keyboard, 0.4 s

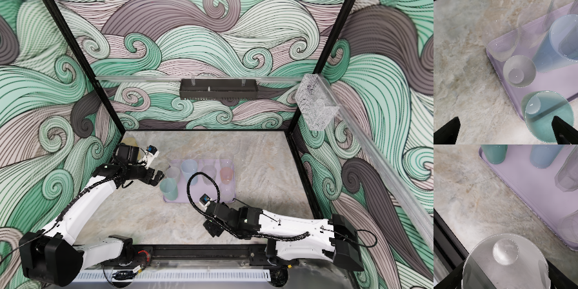R -18 752 250, -45 81 39, 66 1 75, 76. L -287 697 433, 25 81 52, 89 1 -45, 96. Camera 879, 0 76 65, 100 0 0

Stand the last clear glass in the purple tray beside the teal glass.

R> a22 r8 w29 e2 x11 L> a42 r3 w37 q1
